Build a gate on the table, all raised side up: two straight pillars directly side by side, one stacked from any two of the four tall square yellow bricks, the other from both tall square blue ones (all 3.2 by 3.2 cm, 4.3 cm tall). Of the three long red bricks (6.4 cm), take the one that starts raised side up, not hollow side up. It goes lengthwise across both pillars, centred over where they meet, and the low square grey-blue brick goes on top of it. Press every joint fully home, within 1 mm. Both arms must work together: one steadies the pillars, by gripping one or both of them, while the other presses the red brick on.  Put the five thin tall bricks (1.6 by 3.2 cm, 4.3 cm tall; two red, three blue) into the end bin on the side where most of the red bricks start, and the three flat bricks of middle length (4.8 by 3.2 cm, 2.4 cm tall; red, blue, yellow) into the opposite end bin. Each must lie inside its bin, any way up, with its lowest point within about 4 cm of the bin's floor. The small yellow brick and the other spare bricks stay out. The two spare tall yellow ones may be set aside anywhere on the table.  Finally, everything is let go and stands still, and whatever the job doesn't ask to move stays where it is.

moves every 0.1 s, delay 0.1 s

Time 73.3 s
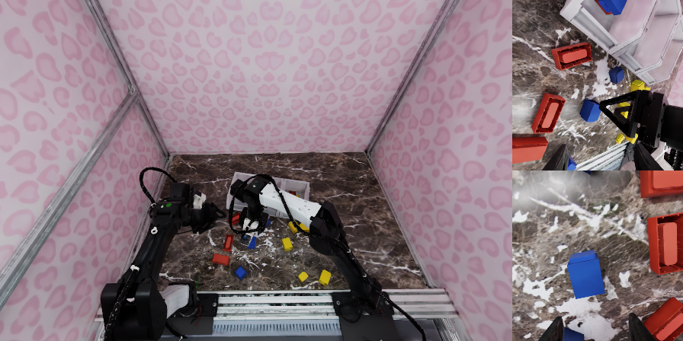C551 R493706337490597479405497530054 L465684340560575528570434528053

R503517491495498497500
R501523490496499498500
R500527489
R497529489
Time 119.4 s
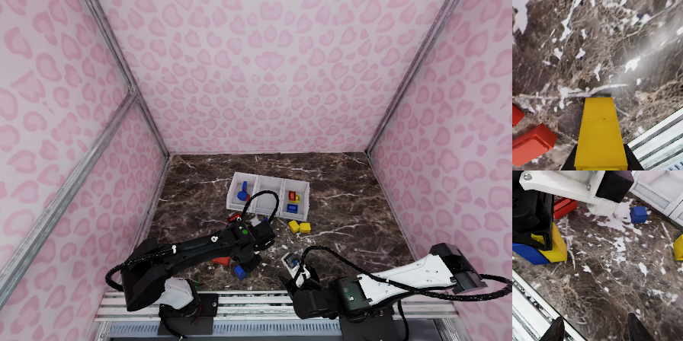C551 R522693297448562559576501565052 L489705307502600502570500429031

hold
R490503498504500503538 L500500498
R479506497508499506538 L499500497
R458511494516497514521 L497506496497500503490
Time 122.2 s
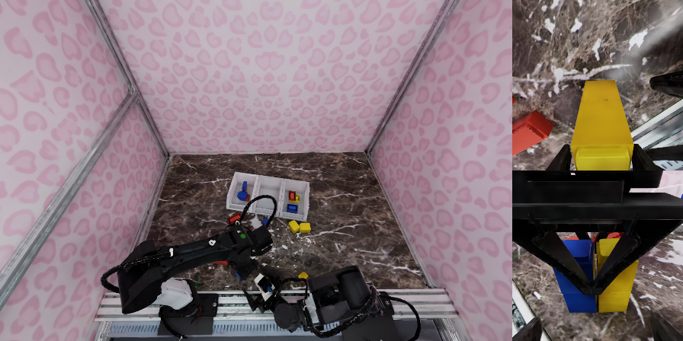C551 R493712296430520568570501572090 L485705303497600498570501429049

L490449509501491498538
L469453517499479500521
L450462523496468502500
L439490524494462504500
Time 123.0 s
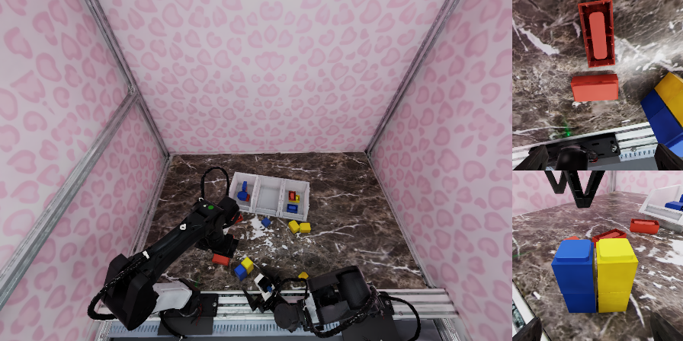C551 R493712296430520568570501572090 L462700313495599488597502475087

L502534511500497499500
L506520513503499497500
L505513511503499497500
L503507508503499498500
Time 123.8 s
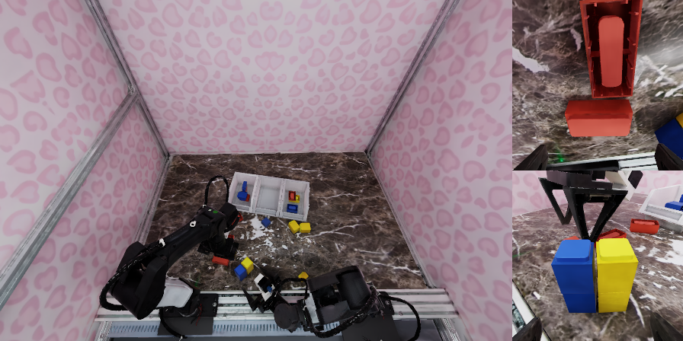C551 R493712296430520568570501572090 L463709314496599487597501476087

L500501503
L499501502
L499501502
hold
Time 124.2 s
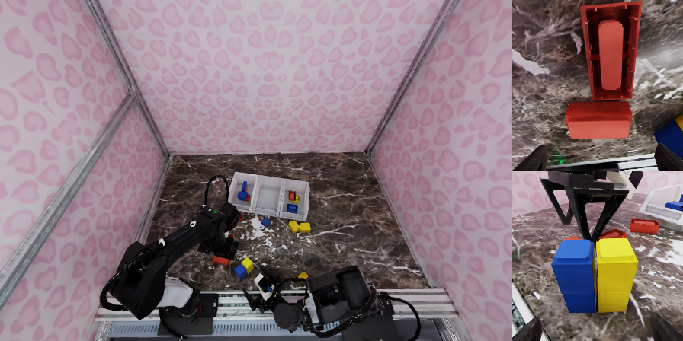C551 R493712296430520568570501572090 L463709315497599488597500477087

hold
hold
hold
R494502506 L499509498
R488503511 L499518497
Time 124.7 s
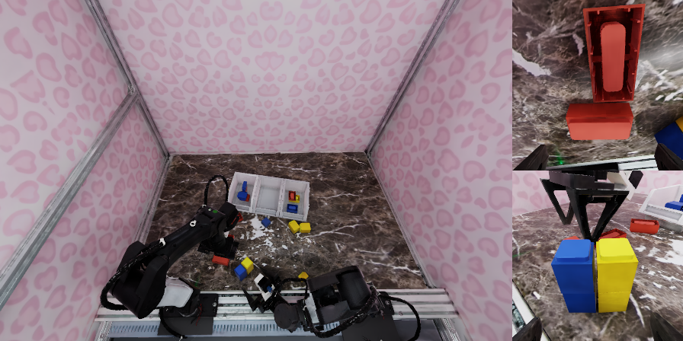C551 R492712296430520568570500572090 L463710315497599488597500477087

R483504516 L499526497
R481504516 L501528499
R486502508500497500500 L503519503
R491501501499496501500 L504509505503500498500
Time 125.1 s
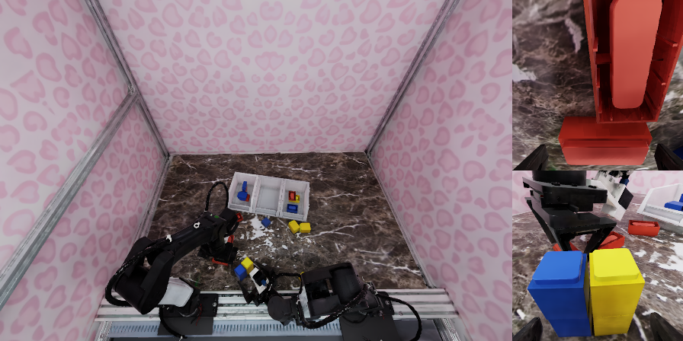C551 R488713303432521570572500569090 L461719312495599485597502477087

R495499496499496501500 L505501507503500498500
R496499495499496501500 L504499505
R497499497500497501500 L503499502
R498499497 L502499502
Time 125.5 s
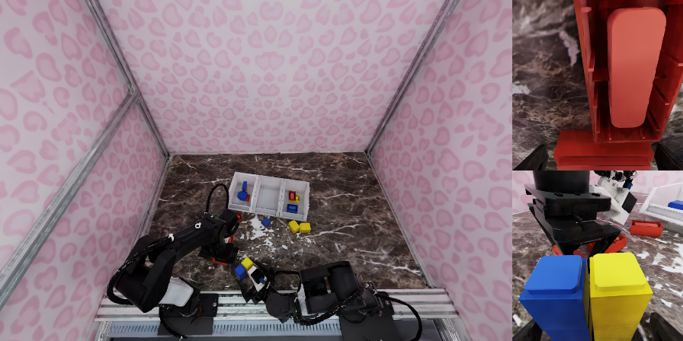C551 R487714303431521569571500571090 L462719314496599487597501477087

R498498498500498501467 L502499501501500499460
R499498498500499501467 L502499501500500500460
R500498499500499501482 L502499501500500500460
R500498500500500501495 L501499501500500500460
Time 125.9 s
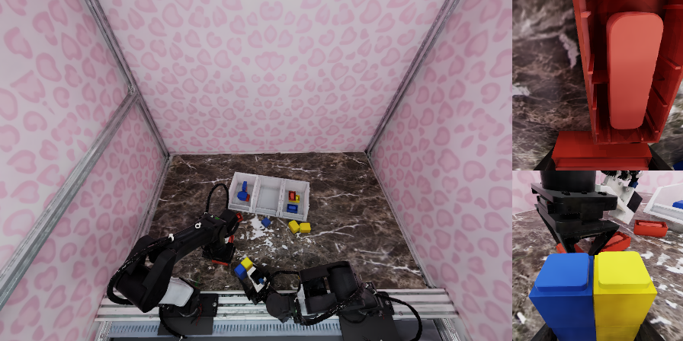C551 R487714302430521568570500572063 L462719314496599488597501477063

R500498500500500501495 L501499501500500500460
R501498500500500501495 L501499501500500500460
R501501500500500500505 L501492501
R502503500 L500486501
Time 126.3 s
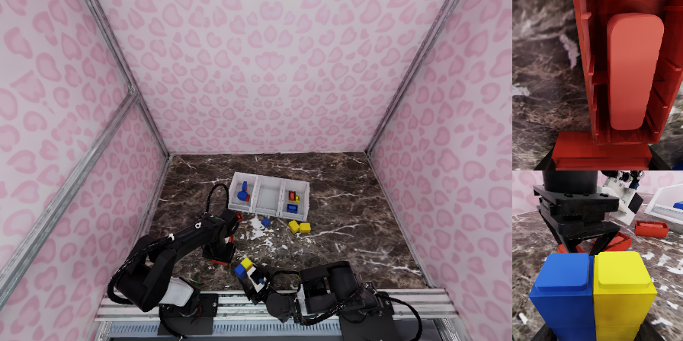C551 R487713302429520568569501572063 L462719314496599488597501478063

R502504500 L500470500
R502504500 L498456497
R502503500 L495448499500492499490
R502502500 L491449499498483499490
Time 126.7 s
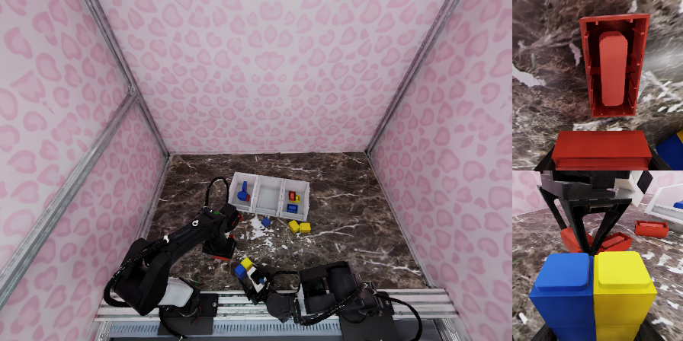C551 R487714302429520568569501572063 L464708317499600491598499478063

R502503500 L495460497496468499490
R502502500 L501469497494457498490
R501502500 L520473487495450497490
R501502500 L535473479496445496490
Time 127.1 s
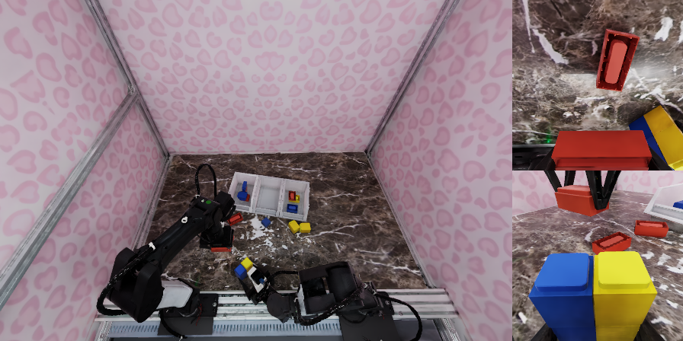C551 R487714302429520568569501572063 L465697319505599490599497514063

L549474465497446496490
R501502500 L555474455498446495490
R501502500 L543490462498454497490
L530505473497462499490
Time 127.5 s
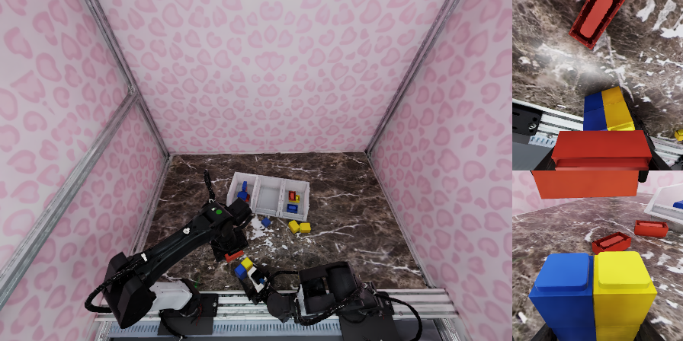C551 R487714302429520568569501572063 L482690306512599492586494551063

L515517490497472501490
L506524497498482503490
L503520499499491502490
L503515498501497501490
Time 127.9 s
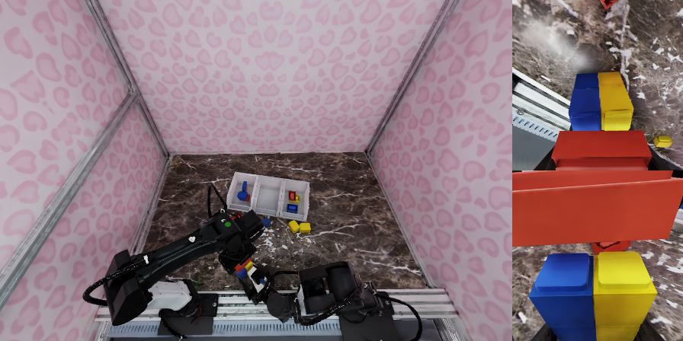C551 R487714302429520568569501572063 L486695303511599491572498570063

L502508499
L500506500
L498505501
L497505500
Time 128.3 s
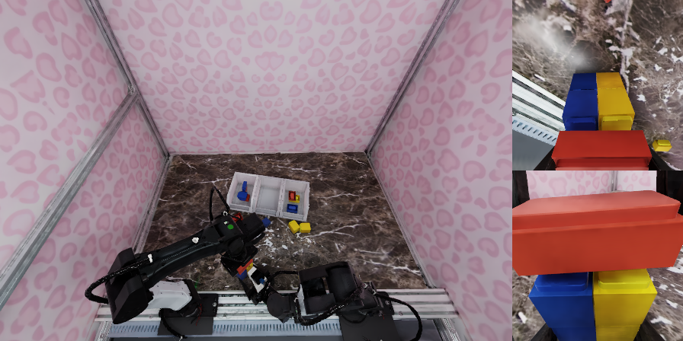C551 R487714302429520568569501572063 L487696303513599492571496570063

L496505500
L496504500
L497503500
L498501500
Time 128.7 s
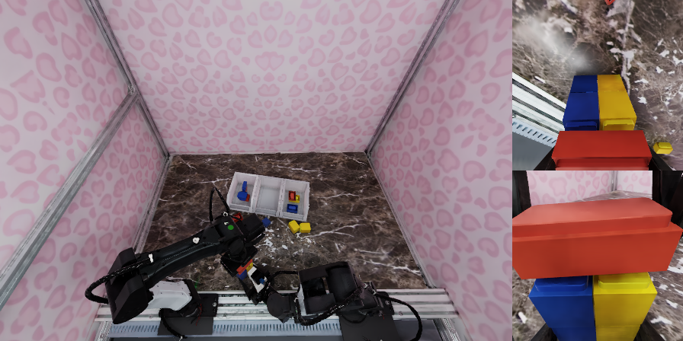C551 R487714302429520568569501572063 L486697303512599492571497570063

hold
hold
hold
hold
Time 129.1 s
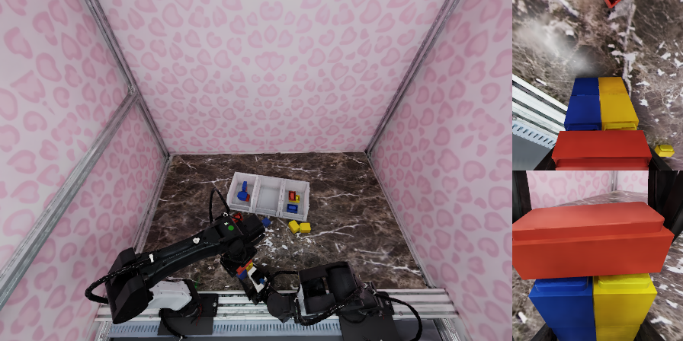C551 R487714302429520568569501572063 L486697303511599493572497570063

L501500499
L502501498
L502501498
hold
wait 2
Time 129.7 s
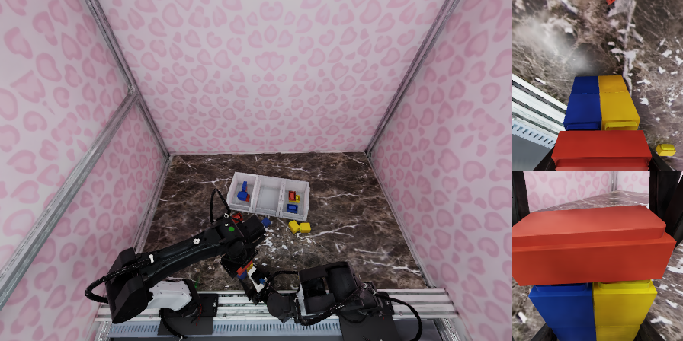C551 R487714302429520568569501572063 L487698302511599493572497569063

hold
L499503500498499501490
L499506500497498503490
L499507499497498504490
L499507499497499504490
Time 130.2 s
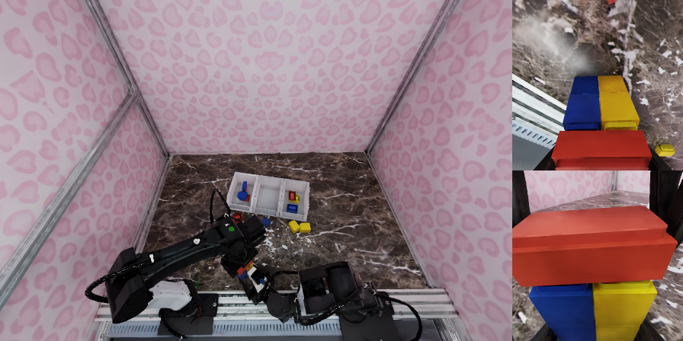C551 R487714302429520568569501572063 L487698302510599492571498570063

L497508499497499504490
L495508498498500504490
L496509500499498504490
L497510503500497504490
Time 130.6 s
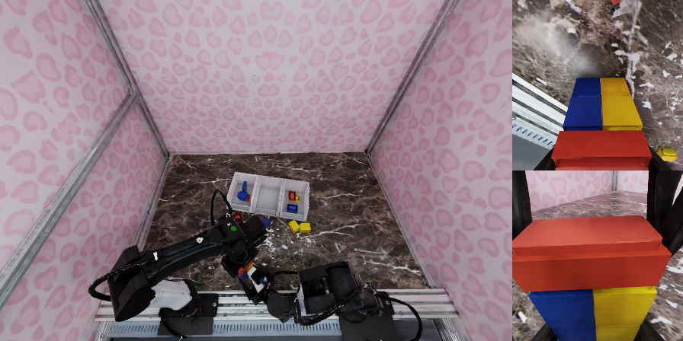C551 R487714302429520568569501572063 L486699302509599491571500571063

L488512498498500508490
L479513494496505512490
L479513490494501512490
L480513486492497511490
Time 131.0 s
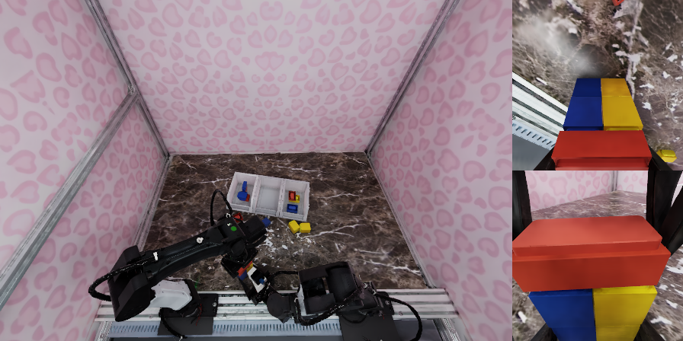C551 R487714302429520568569500572063 L486699302509599491570500571063

L486512487492501508490
L492511487492506505490
L497510493495502503490
L503509498497497501490
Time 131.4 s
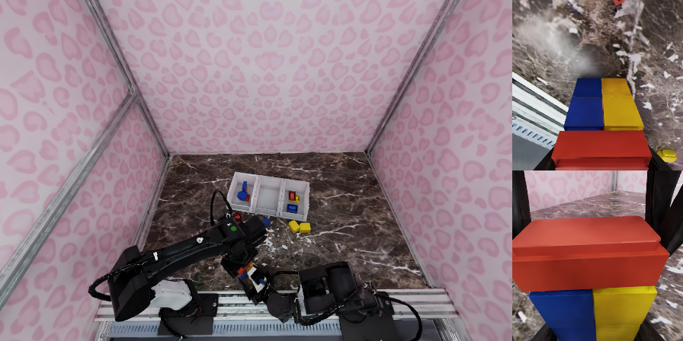C551 R487714302429520568569500572063 L486699302509599491571500571063

L495514497497500505490
L486520496496503510490
L479526493494502514490
L473532491493500517490
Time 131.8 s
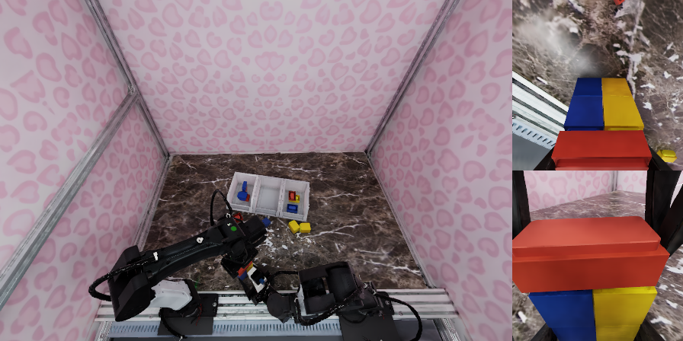C551 R487714302429520568569500572063 L486699302509599491570500572063

L473530491493500516490
L475528492494502515490
L486518495496502509490
L496508499498502503490
L496508498498502503490
L494510497497502504490
L493512497497502505490
L493512497497502505490
L493512497497502505490
L493512497497502505490
L493512497497502505490
L493512497497502505490
L493512497497502505490
L493512497497502505490
L493512497497502505490
L493512497497501505490
L493512497497501505490
L494510497497501505490
L495508498497501504490
L496510500498499504490
L497511502499498503490
L499510503499502503490
L501510504500505502490
L501510506501501502490
L500510507501496502490
L504510505500500501490
L507509503499505499490
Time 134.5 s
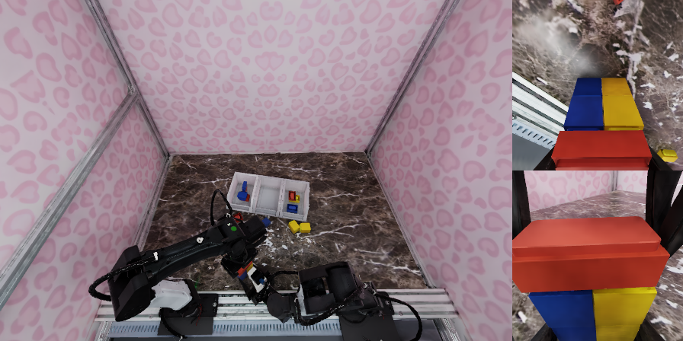C551 R487714302429520568569500572063 L486699302509599491570500572063

L502510507501501501490
L497510511503496504490
L503510504500500501490
L508509498497505498490
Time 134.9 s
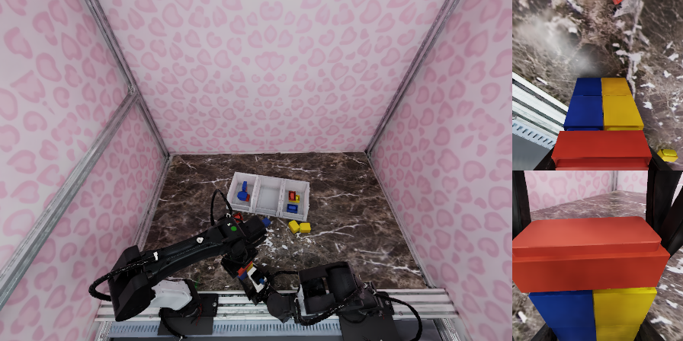C551 R487714302429520568569501572063 L486699302509599491570500571063

L497515496496502504490
L485521496495497511490
L478528493494499514490
L471534490493502518490
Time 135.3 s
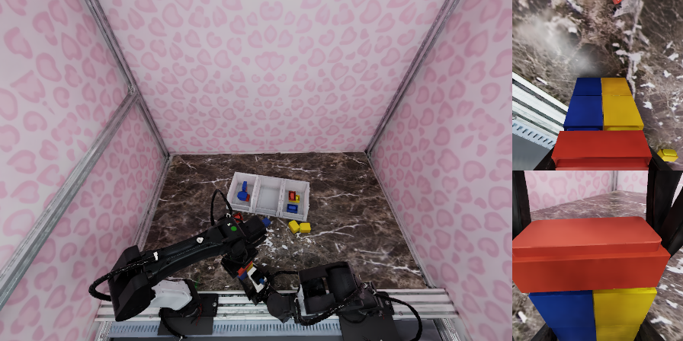C551 R487714302429520568569501572063 L486699302509599491570500571063

L462539486491502522490
L453546483490501527490
L454545483490501526490
L455545484490501526490
L476527492494501514490
L496508499498501502490
L496508499498501503490
L494510499498501504490
L492513497497500505490
L492513497497501505490
L492513497497501505490
L492513497497501505490
L492513497497500505490
L492513497497501505490
L492513497497501505490
L492513497497500505490
L492513497497501505490
L492513497497501505490
L492513497497501505490
L496504499499500502490
L500496500501500498490
L501495501502500497490
L502494502503500497490
L501496502
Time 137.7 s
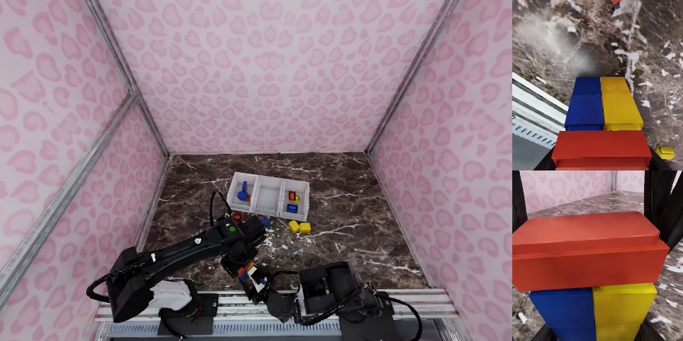C551 R487714302430520568570502572063 L487698302512599493570497571063

L500498502
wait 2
L502499501
L503499502500500498490
L503499501
L502499501
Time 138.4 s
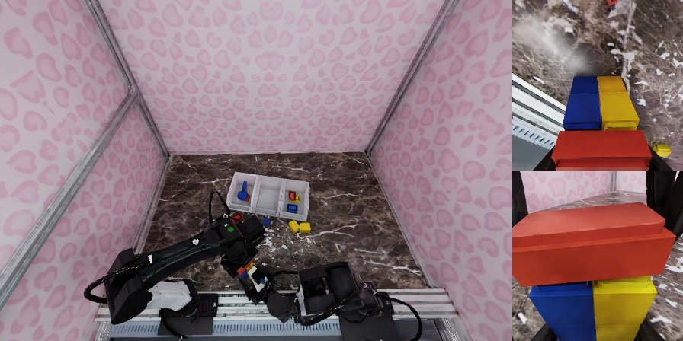C551 R487714302430520568570502572063 L487697303512599494570496572063

L502499500
hold
hold
L501503499498502501490
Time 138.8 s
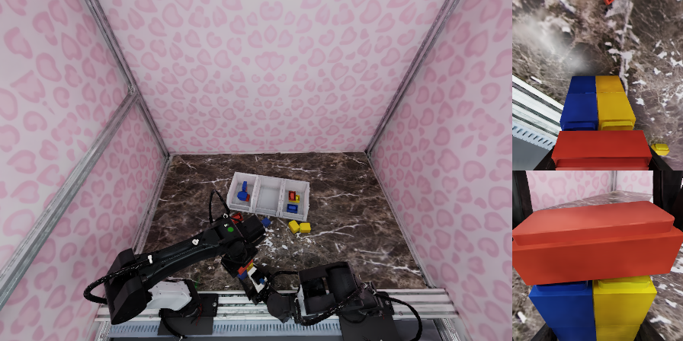C551 R487714302430520568570501572063 L487697303513599494570495571063

L500507498496503503490
L500508498496503503490
L500508498496502504490
L498507497497502504490
L496508497497501504490
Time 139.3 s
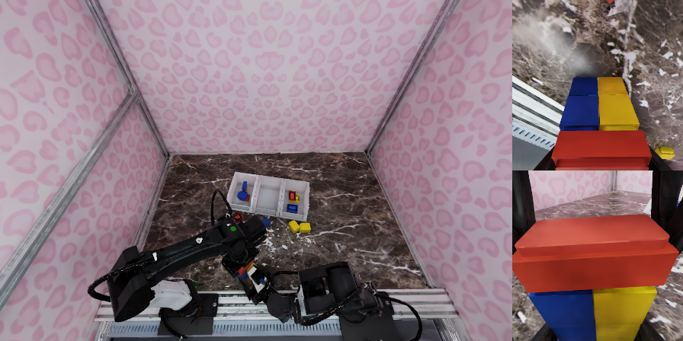C551 R487714302430520568569501572063 L487699303511599492571498570063

L491511491494500506490
L487513486492499508490
L487512486492502508490
L488512487492506508490
L484512493495501510490
L481513498498495512490
L487512502500498508490
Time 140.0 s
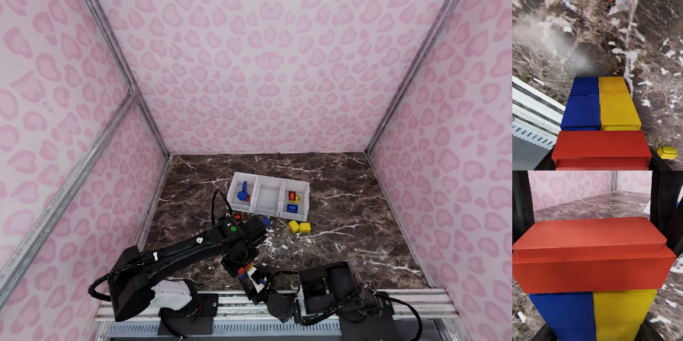C551 R487714302429520568569501572063 L487699302510599491572498570063

L494510506502503506490
L499509504501501503490
L503509503500497501490
L501509497497501502490
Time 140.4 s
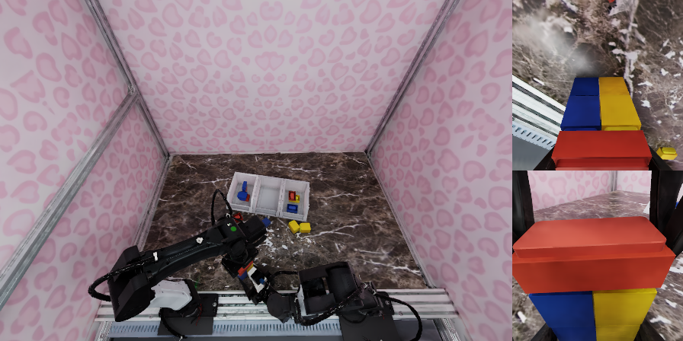C551 R487714302429520568569501572063 L487699303510599492571499570063

L500510492495505502490
L492515493495502506490
L485520495495497511490
L479526493494499515490
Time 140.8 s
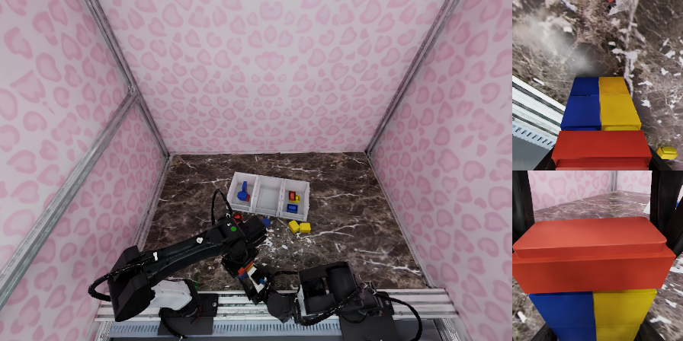C551 R487714302429520568569501572063 L487699302510599491572498570063

L474531490492502518490
L475529490493501517490
L477528491494500516490
L487517495496500509490
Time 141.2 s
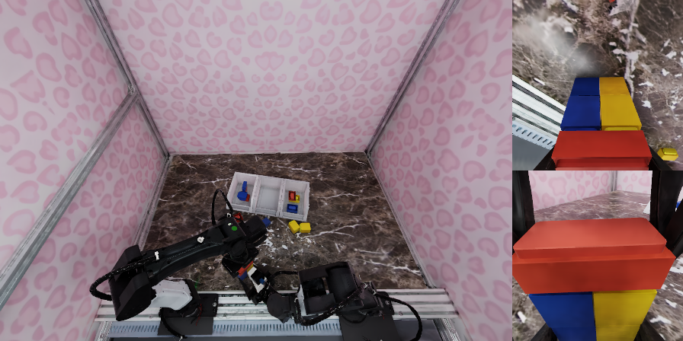C551 R487714302429520568569500572063 L487699303510599491572499570063

L496507499498500504490
L496508499498500504490
L494510497497500505490
L493512496497500506490
L493512496497500506490
L493512496497500506490
L493512497497500506490
L493512497497500506490
L493512497497500506490
L493512497497500506490
L493512497497500506490
L493512497497500506490
L493512497497500506490
L493512497497500506490
L495510498497500505490
L496508499497500505490
L491511500497498508490
L486513500498497510490
L486513501499500510490
L486513502499504509490
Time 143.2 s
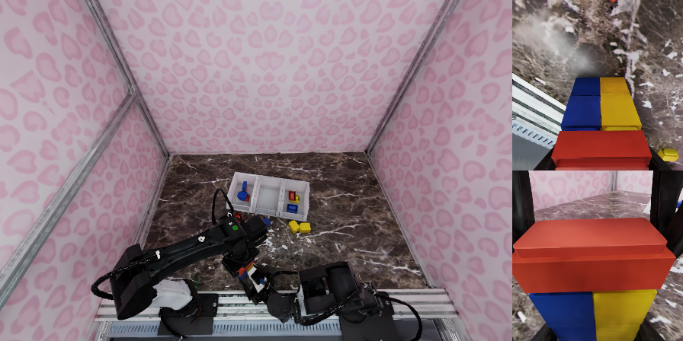C551 R487714302429520568569501572063 L487699303509599490571500570063

L484513501499500510490
L482514499498495512490
L488512503500498509490
L493512508502503506490
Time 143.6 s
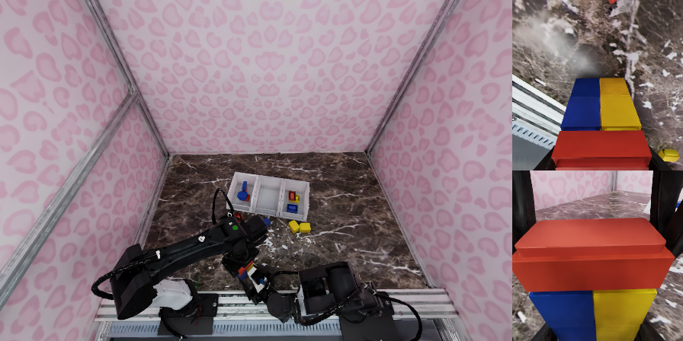C551 R487714302429520568569501572063 L487699303509599491572500570063

L484513501499499510490
L474514494496495515490
L488512503500498509490
L503510513504503502490
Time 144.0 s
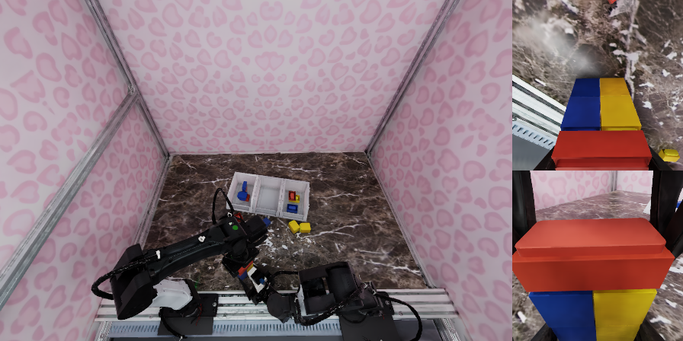C551 R487714302429520568569501572063 L487699303509599491572500570063

L495515504500500506490
L487520494495497511490
L479527491494498514490
L471534489493501517490
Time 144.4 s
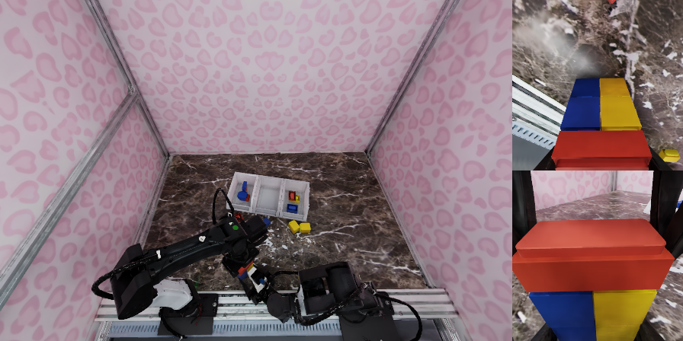C551 R487714302429520568569501572063 L487700303508599490572501569063

L463538486492500521490
L455543483491500525490
L455542483491500525490
L455542483491500525490
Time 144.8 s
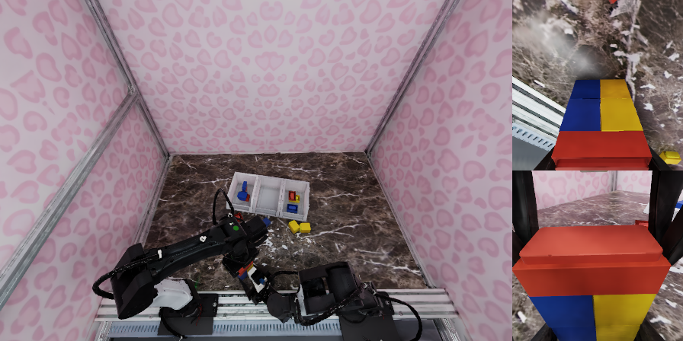C551 R487714302429520568569501572063 L487700303508599490572501569063

L476523491495500513490
L496504499499500502490
L496505499
L494508498498499504490
L493509497497499504490
L493509497497499505490
L493509497497500505490
L493509497497500505490
L493509497497500504490
L493509497497499504490
L493509497497499504490
L493509497497499505490
L493509497497499505490
L493509497497499505490
L493509497497500505490
L497504498499500502514
L500499500500500500513
L500497500500500500512
L500495501
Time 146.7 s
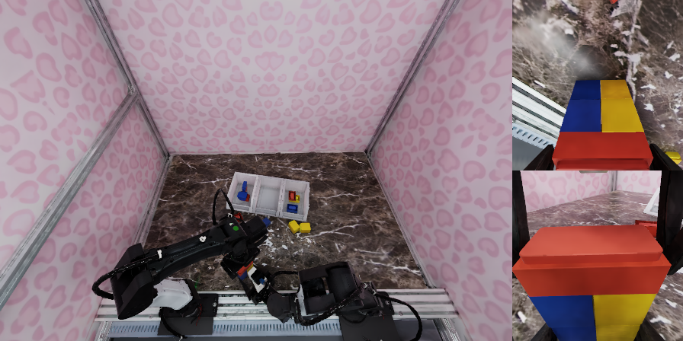C551 R487714302429520568569501572063 L487700303508599490572501569075

L499484502
L498473503
L498464505
L496463506500502501500
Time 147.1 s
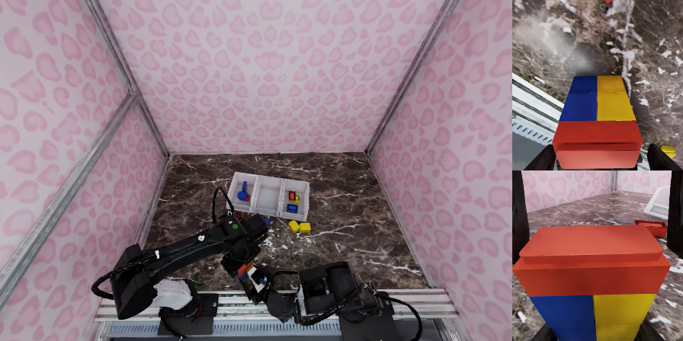C551 R487714302429520568569501572063 L488694304511599492572498570075

L503470520504512506500
L512477535507521510500
L523487555513531513500
L528494568517538513500
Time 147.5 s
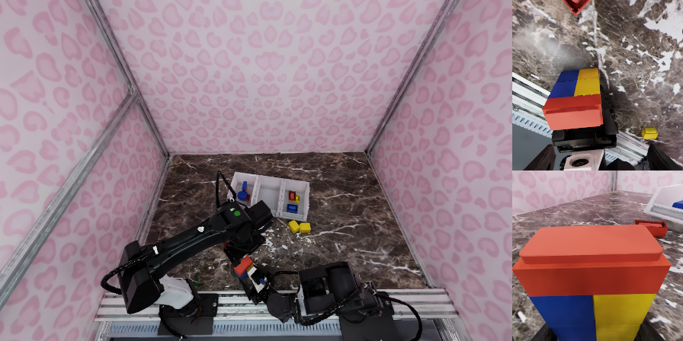C551 R487714302429520568569501572063 L494685313507600497581496558075

L530501575521543512500
L531504578523545510500
L531519575523543507500
L531531573522540505500
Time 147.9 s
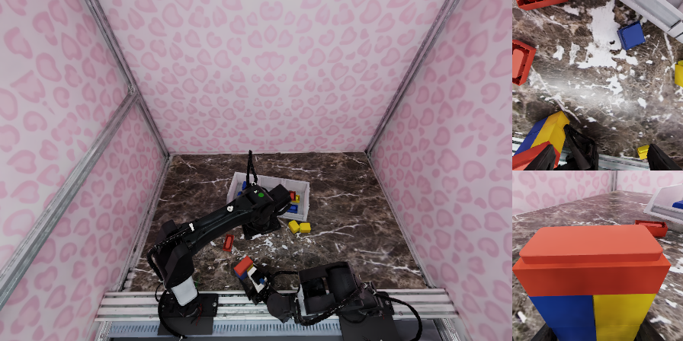C551 R487714302429520568569501572063 L505688334501599514598496521075

L521544560517530504494
L512554548511521505494
L503548534507512505500
L501538527505506503500
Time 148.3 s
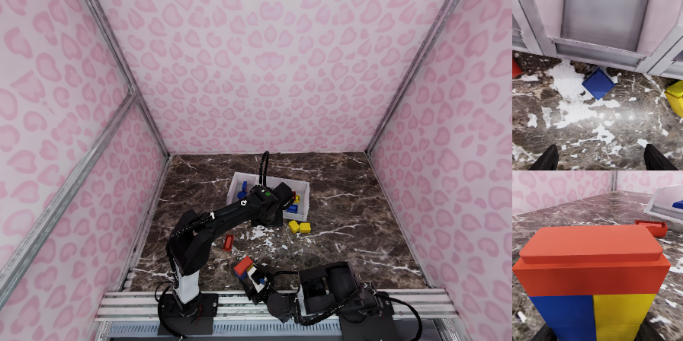C551 R487714302429520568569501572063 L508703346501598521600500497070

L502522521505503501500
L502514517505502501500
L501509513504501501500
L499508510503500502500
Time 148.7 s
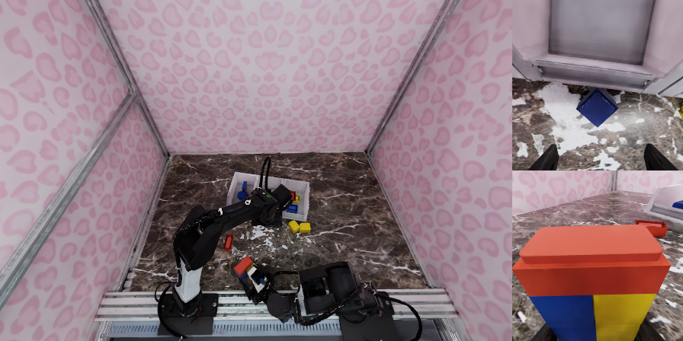C551 R487714302429520568569501572063 L509708349502597523600499494070

L498507509502500502500
L498507508502500502500
L498507508502500502500
L497507508502500502500
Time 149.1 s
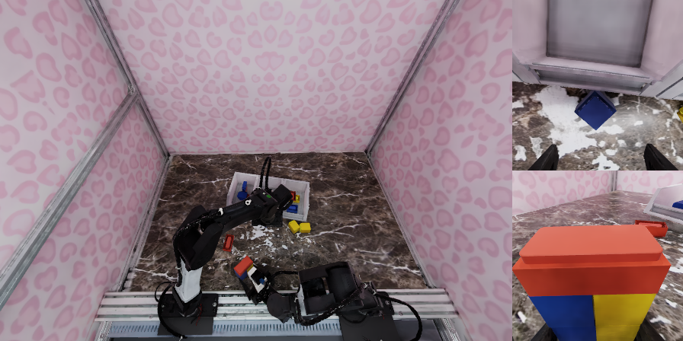C551 R487714302429520568569501572063 L509708350503597524600499494070

L497506507
L498503505
L499501503
hold
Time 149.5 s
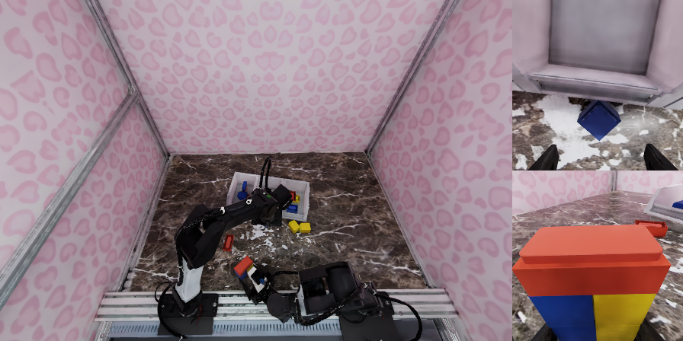C551 R487714302429520568569501572063 L508710351501597525600501494070

hold
hold
hold
R500500500500500499528 L500509502
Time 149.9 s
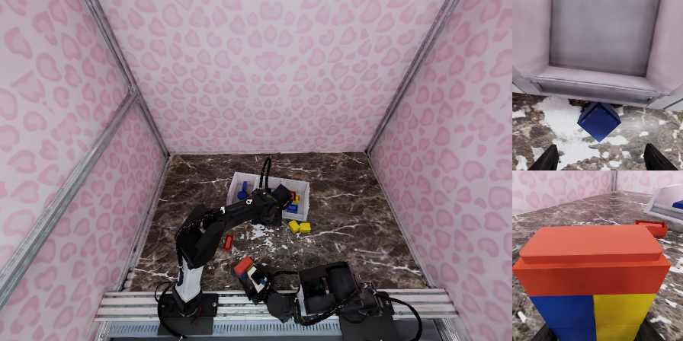C551 R487714302429520568569501572063 L508710351501597526600501494070

R500500500500500499528 L500517504
R500494500500501502517 L500526506
R499491498 L501530507
R505489492 L503519506
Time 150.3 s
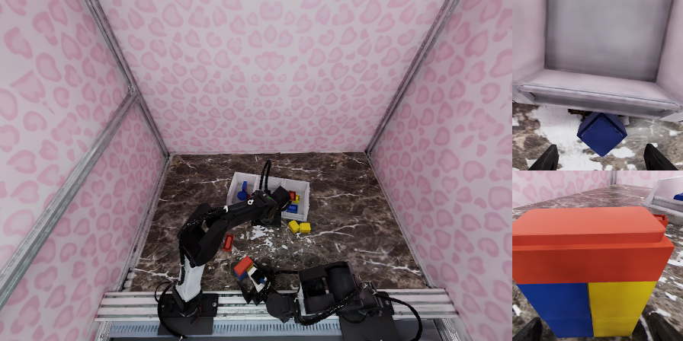C551 R488716302430523568570500572089 L508717352499597524600502494070

R512487486 L504508505
R519474479 L504499504
R522460476 L503498502
R517449482501502504500 L502498501
